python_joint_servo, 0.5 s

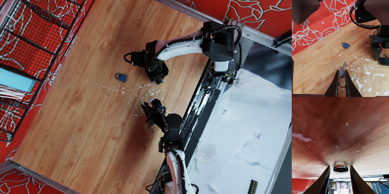R joints 22 113 72 -59 -20 60, 261 -138 14, -29 25 -92, -65 -76 0, 45. L joints -62 88 32 25 -40 0, 264 21 105, 87 -29 -40, -43 -84 -33, 15. Camera 251 39 872, 3 -7 -100, -90 -43 0
right.servo_j([0.388, 1.977, 1.262, -1.036, -0.340, 1.051])
right.gripper.move(0.045)
left.servo_j([-1.081, 1.542, 0.563, 0.429, -0.693, -0.008])
left.gripper.move(0.015)

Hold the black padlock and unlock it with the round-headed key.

right.servo_j([0.387, 1.951, 1.304, -1.130, -0.341, 1.057])
right.gripper.move(0.000)
left.gripper.move(0.000)
